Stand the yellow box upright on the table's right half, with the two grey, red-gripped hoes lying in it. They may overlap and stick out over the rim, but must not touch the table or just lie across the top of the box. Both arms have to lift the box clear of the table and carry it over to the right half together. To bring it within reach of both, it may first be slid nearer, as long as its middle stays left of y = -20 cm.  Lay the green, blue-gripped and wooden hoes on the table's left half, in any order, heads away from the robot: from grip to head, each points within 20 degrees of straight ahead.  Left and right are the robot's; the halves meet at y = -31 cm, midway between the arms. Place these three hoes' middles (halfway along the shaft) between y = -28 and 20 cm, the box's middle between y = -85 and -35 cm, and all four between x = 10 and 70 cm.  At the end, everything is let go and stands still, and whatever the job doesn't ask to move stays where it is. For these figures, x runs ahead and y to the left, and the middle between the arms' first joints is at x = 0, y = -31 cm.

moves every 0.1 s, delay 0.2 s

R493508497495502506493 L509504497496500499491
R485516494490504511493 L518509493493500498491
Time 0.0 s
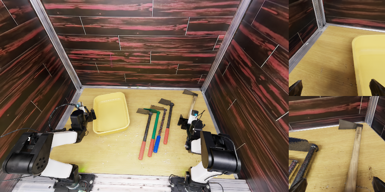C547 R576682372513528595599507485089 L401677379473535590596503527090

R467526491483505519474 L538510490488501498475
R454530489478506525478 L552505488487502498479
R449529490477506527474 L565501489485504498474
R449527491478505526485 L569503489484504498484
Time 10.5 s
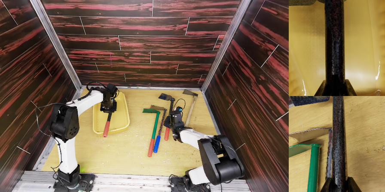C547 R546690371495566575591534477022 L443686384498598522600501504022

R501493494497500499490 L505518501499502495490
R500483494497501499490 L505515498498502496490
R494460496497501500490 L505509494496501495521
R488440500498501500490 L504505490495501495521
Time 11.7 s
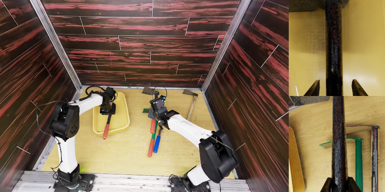C547 R516672372486574566594531486022 L440693387500597525600499504042

R423499504492492498490 L488463505520515488500
R422502502491491497490 L484467501522521486500
R422505501491490497490 L481471496522523486500
R423506501491490498490 L484468499523523486500
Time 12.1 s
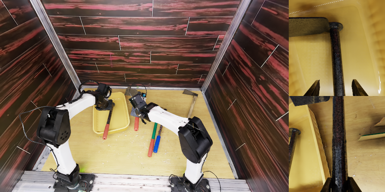C547 R491672375479578559595530495022 L438682390506591540600494499042

R432521504494492500490 L492476500518519488500
R441535508496493502490 L499485498512515490500
R464548506497496500490 L506492497505511492500
R478552507 L508497494501507493500
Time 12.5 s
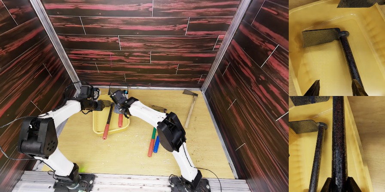C547 R462674380471579554595531505022 L426675389521580556598487483042

R488539505 L508496494500505494500
R490525504 L507496494500505494500
R493516503 L507497494500505495500
R494514502500500502490 L507496494500505495500
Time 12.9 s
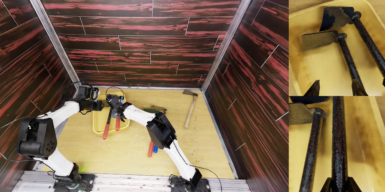C547 R456690382472582550595529506022 L426675389524578557597485479042

R501518494495500498522 L507497494500504495500
R507522487491499494522 L506497494500504495500
R508518487492499494520 L506497494500504495500
R510519486491499493500 L505496496500503496500
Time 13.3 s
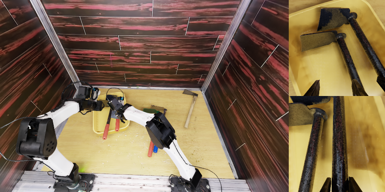C547 R455691383470580552595531507033 L426675389525578557596485478042

R511513487492499494500 L504498498500502497500
R512507488493500495500 L503500498
R510497493495500498500 L501501499
R508487497497501501500
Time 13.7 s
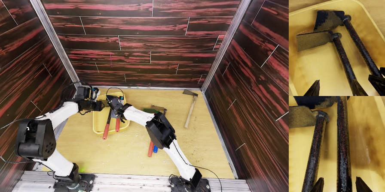C547 R454690383469580552594532507043 L427674388530577557595481476042

R504482500500500503500
R502481502501500504500
R504492499
R507504494496500498500
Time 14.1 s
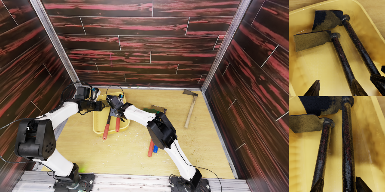C547 R453685385466576556593536508043 L428674388531577556595480475042

R509512491494500496500
R510515490493500495500
R511515489493500495500
R511516489492500494500
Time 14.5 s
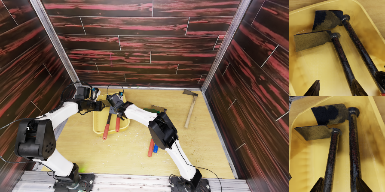C547 R452680387462572559591540509043 L428674388531577556595480475042

R511515489492499494500
R509512491493499495500
R507509493495499496500
R504506495497500498500
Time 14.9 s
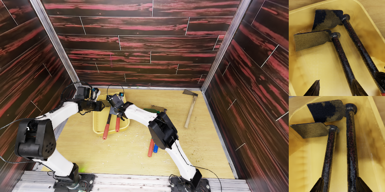C547 R453682386464574557592539508043 L428674388531577556595480475042

R502503497
R501501498
hold
hold
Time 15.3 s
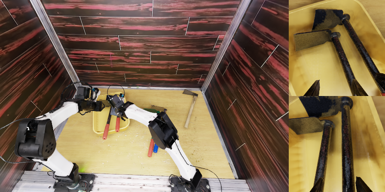C547 R454684384466577554593537507043 L428674388531577556595480475042

R499498500
R499498500
R499498501
hold
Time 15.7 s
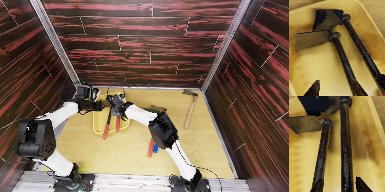C547 R455684384466577554593537506043 L428674388530577556595481475042

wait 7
R505484503502500501500
R511469504503501501500
R533469509504503501500
R554475512504505499500 L501499501500499500500
R575493514503507496506 L510499501501498500500
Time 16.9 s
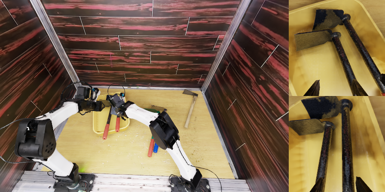C547 R456680385465576555592538507043 L427674388530577556595481475042

R582505516503508495506 L519499502502496499500
R582513515503508494500 L541502499502495499500
R580514513503507494500 L560505496502495498500
R577512514504506495500 L574510491501495498494
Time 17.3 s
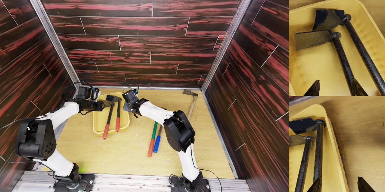C547 R481676388473575560593536498049 L430674388528577557596481478042

R577511514504506495500 L577513489500495498494
R577513514504506496500 L577516490500494499500
R577514513503505495500 L577519490499493499500
R577515512503505495500 L577514492500493499500
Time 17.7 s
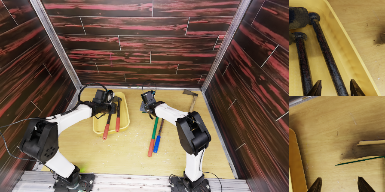C547 R509681390484576563594530487049 L455675382531577556595480475037

R576515512502504495500 L578507494502493498500
R576514512503504495500 L578506495503493498500
R576514513503504495500 L578509493502493499500
R577514512502504495500 L579515492502494499500
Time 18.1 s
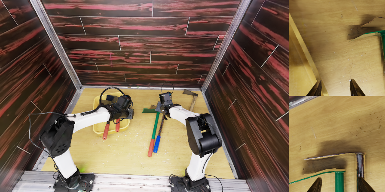C547 R537686393495576565594526476049 L482680377531577555595480475037

R576514513502504495500 L578520491502495499500
R577517512501504495500 L567530492502496499500
R577523510500504495500 L556538493501497499500
R571528507498504496500 L531535496
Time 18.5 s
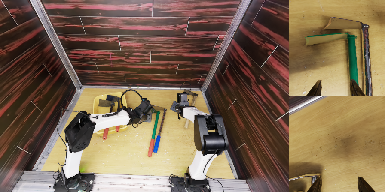C547 R566687396507573568591523466049 L511682373534574557594477474037

R564527507497504497500 L516527499501498500500
R544518509498503498500 L505513501
R528510511500501499500 L503506502502499500500
R511508508 L501507501
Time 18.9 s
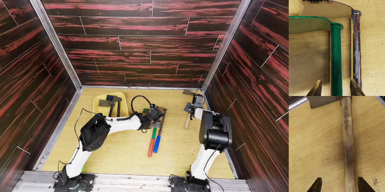C547 R591692396517573566588519456049 L521692370534575556594477475037

R501510506 L500508500
R498512504498497501500 L501508499
R498512504498498501500 L501508499
R498512504498498501500 L500508500
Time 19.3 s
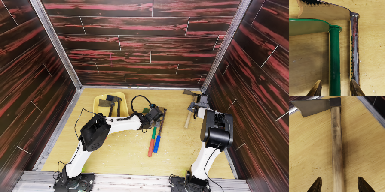C547 R597691397519572567587519455049 L522692371534575557594476475037

R499512504 L500507499
R499511503 L501505499
R499507502 L501502498
L501500498
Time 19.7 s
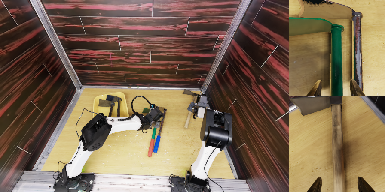C547 R596693398518573566587519455049 L521693371533575558594478475037

R500498502 L501500498
R500498501
hold
hold
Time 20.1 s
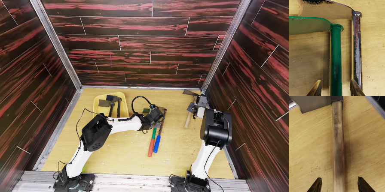C547 R596695398517573566588519456049 L522694371533574558594478475037

hold
R497511498497500500500 L501510499499500502500
R493522497495499500500 L502519498499500503500
R493530498493499501500 L504526498498500504500
R492532499493499501500 L506526499498501503500
R493524500495499501500 L507517501
R494515502497499500500 L507508503500500500500
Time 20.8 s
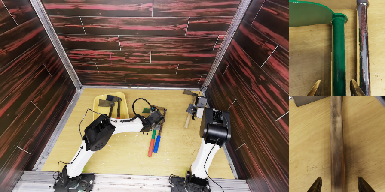C547 R595700398516576563588518456049 L522700370530577556595481475037

R497506503 L507501503
R498501503 L505501502
R498501501 L502501500
R497502500
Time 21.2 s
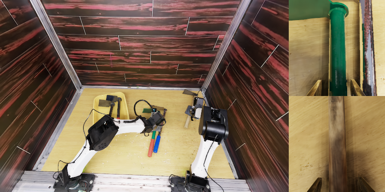C547 R594705398515578560588517456049 L523704370529577556595482475037

R498502500
R497502499
R498502499
R499502499
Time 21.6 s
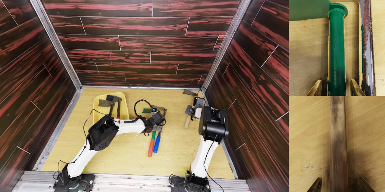C547 R594705399515578561588518456049 L523704370530577556595481476037

R501502499499501500460 L500501499499501500463
R501502499499501500460 L500501499499501500463
R501500499499501500470 L499500499500500500479
R501500499499500500478 L499500499500501500479
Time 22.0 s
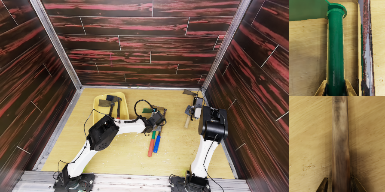C547 R593705399514578560588517457027 L524704370530577556595481476022

R501498498499500500478 L498499499499501501478
R501497497499500500478 L498497498
R500490496 L496490497
R500482494498501500490 L494483496499500502490
R500468494 L494469496
R500456493 L494455496
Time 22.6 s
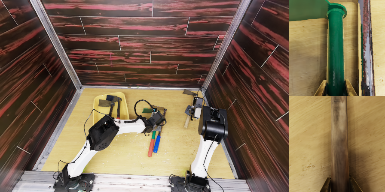C547 R593705399514579560588517456023 L524704370530577556595481476022

R501453497501500500490 L497450498500500500490
R502453504505500499490 L502446502502500496490
R503458509508500498490 L506448505504500493490
R504461512510500498490 L508450507506500492490
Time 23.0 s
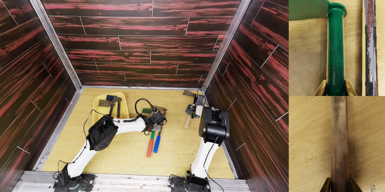C547 R593701396513583554588516454023 L521702369524581553596487476022

R504462513510500498490 L509450508507500491490
R504463513511500497490 L509451508507500491490
R504463513511500497490 L509451508507499490490
R504463513511500497490 L509451508507499490490
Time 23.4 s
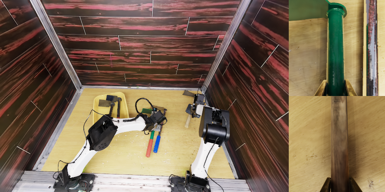C547 R593701395513584552588515454023 L521702368523583551596488476022

R504465514511500497490 L510453509507499491490
R504470514510500498490 L509460509507500492490
R504480512508500498490 L506473507505500494490
R503489509505500499490 L502489504503499497490
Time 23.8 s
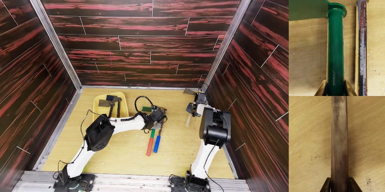C547 R593695396514582555588516455023 L522694369527580553596484475022

R502496506503500499490 L500501502
R501499503 L499507502
R501499502 L499507501
R501500502 L499507501
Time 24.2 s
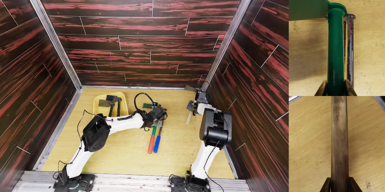C547 R593692398515579559588517456023 L523688370531577556595480475022

L498507501
L498508500
L498508500
L498508499
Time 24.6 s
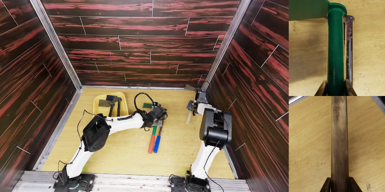C547 R593691398515578560588517456023 L524687370531577556595480475022

L498509499
L498509499
L499508499
L499507499
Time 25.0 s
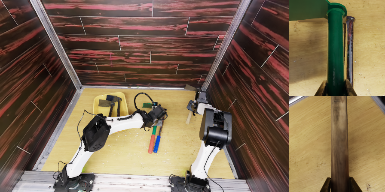C547 R594691398515578560588517456023 L524688370531576557595480475022

L500505499
L500504499
L500503500
hold
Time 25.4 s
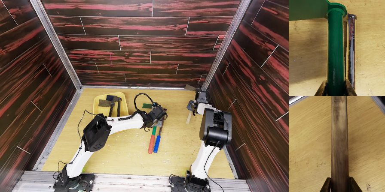C547 R594691398515578560588517456023 L523689370530577556595481476022

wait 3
R489499499499498501490 L497485498
R478496498499497501490 L493471497500501501490
R455492496498494501490 L483451497500500500490
R434489494498492501490 L474430498501500498490
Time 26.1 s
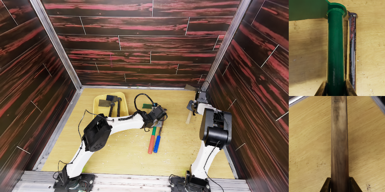C547 R593691399515578560588517456023 L523690370529578556595482476022

R419484491497489501490 L456422500504500495490
R414480489498489501490 L441424501506500492490
R417481488497489501490 L422445498504500494490
R421482489496491500490 L417465496502500496490
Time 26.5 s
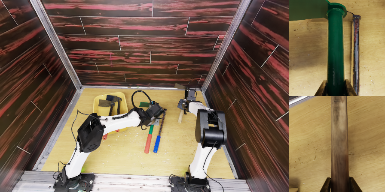C547 R572688401508579561593516467023 L515680368528578556596483477022

R423483490496491499490 L419477492500502498490
R423484491496491499490 L423479488500503498490
R423490490495490498490 L426476488501504496490
R424499490493490497490 L426473488502504495490
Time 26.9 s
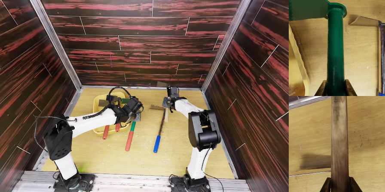C547 R546683401499579562597516481023 L489672368524578558597483482022

R424509490492490496490 L427474488502505495490
R424514490492490495490 L428476487502506496490
R425523497495490497490 L430479485501508497490
R425528505498491498490 L432482483501509497490
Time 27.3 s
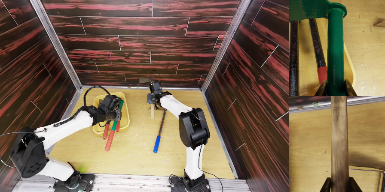C547 R513674403486576563598517500023 L457667367522578559597482487022

R438548512498494498490 L434485483500510497490
R450565516498496498490 L436488482500511497490
R470573515497499497490 L437487485501511496490
R482573513497501497490 L438486487502511495490
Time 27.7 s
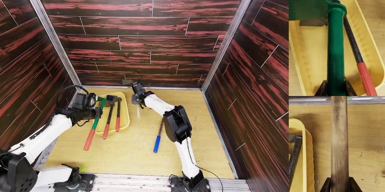C547 R487680406477576561597518514023 L429663366520577560598481492022

R492552510499502498490 L445490493506510496490
R495530509 L451493501510509497490
R496512509502503501490 L471518508511510498490
R497507507502503501490 L486541512510509497490
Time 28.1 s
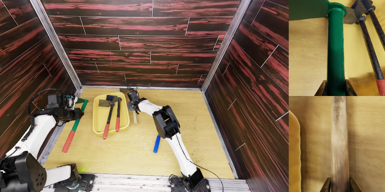C547 R481703409479580556598515515023 L402664363516579559598481499022

R503514498497502498524 L501561510509509497490
R509523487492502495524 L508567510509508496490
R510522486491501494521 L508553512511507497490
R513527481489501493500 L505538515513506498490
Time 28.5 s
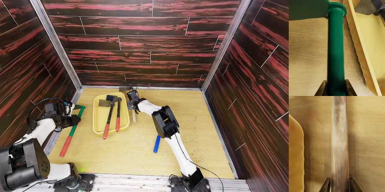C547 R479701413477576560597518515035 L394683362518580557598479498022

R514523480489501493500 L503517519514506499490
R515517480490501494500 L503505518514506499490
R513508483492501496500 L504498515512506498490
R512499485494501497500 L506497510510506497490
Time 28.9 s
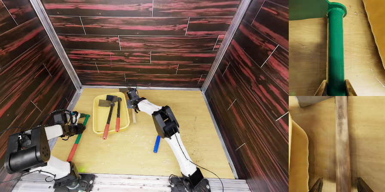C547 R478699414476575562597518515046 L395701361519580556598479498022

R510496488496501499500 L509500502504505495521
R509498489496501499500 L511501495500504494521
R510510487494501498500 L511497495501504494519
R512522483491501495500 L511495494501504494500
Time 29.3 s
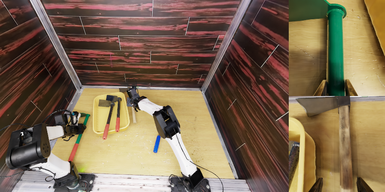C547 R477692415474571566596521516046 L394703363518578560598481497032

R513528481489501494500 L510489494503504496500
R514530480488501493500 L508482495506504497500
R514530480488501493500 L505477495508503499500
R514530480488501493500 L503478494508502501500
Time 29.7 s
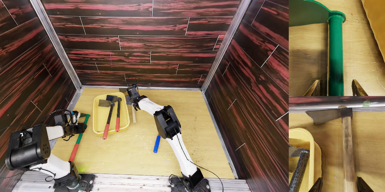C547 R476688416472567568596522517046 L394701364517577562598482496042

R514528481489501494500 L502484494506502501500
R511521484491500495500 L501490495504501501500
R508512489493500496500 L501497495
R503503494496500498500 L504502493
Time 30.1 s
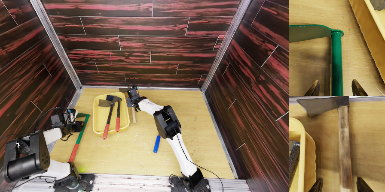C547 R478694413475572564597520515046 L393693364512571569599487496042

R501498497 L505503493499502498500
R499496500 L506503492499503497500
R498494502 L507502493499503497500
R497495502 L507502493499503497500
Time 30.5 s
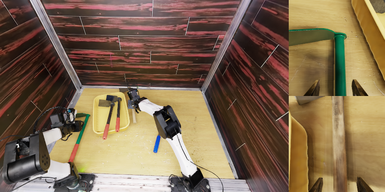C547 R480697411477576560597518514046 L392693365510570570599489497042

R497496502 L508502494499503496500
R498497502 L508502495499503496500
R499498502 L506503496499503497500
L505502497
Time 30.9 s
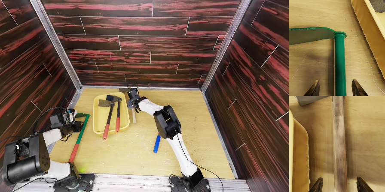C547 R480696411477576561597518514046 L392693364511570570599489496042

L503501498
hold
hold
hold
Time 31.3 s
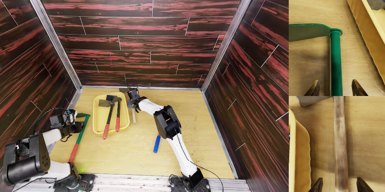C547 R480696411477576561597519514046 L393693363514570570599486494042

hold
R500490498 L504494503500493498500
R500480495499499499500 L508488505499487496500
R496462488501498499500 L519474515501478492500
R492447482503497499500 L527464523503471490500
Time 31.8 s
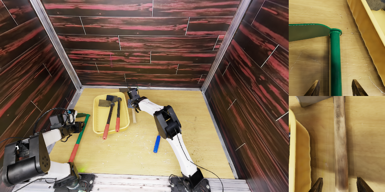C547 R480695411477576561597519514046 L394692363514570570599485495042

R482450471505495500494 L530465529505471489500
R473460462507493500494 L527467533507472490500
R475494461505493498500 L514484524506478493500
R482527465501495495500 L504497518505485496500
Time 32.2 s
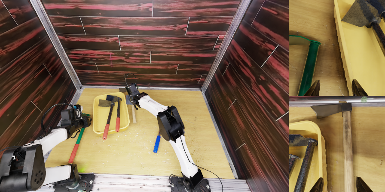C547 R476678407472572564596521518042 L408684368510568573597477508042

R495545480498498493500 L496503511502490499500
R503547490497500493500 L494504507501493500500
R506535497499501495500 L495502505501495501500
R505528500499501495500 L496501505501495501500
